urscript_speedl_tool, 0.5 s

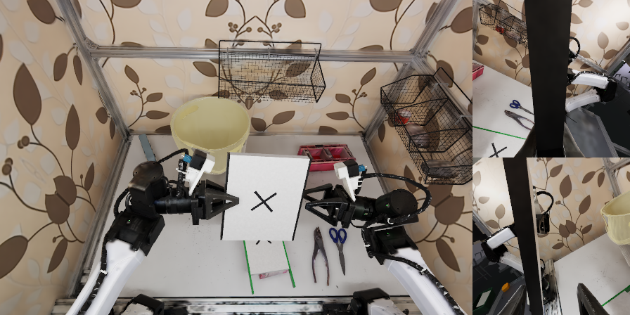R 185 556 305, -99 -8 12, 6 52 85, 51. L 2 518 286, 100 4 7, 8 -48 -87, 16. Camera 921, 1 79 61, 100 -2 0

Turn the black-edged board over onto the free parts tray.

speedl(in_tool([-0.002, -0.002, 0.047, 0.09, -0.04, 0.01]), a=5) # right
rq_move(115) # right
speedl(in_tool([0.000, 0.000, 0.000, 0.00, 0.00, 0.00]), a=5) # left
rq_move(255) # left
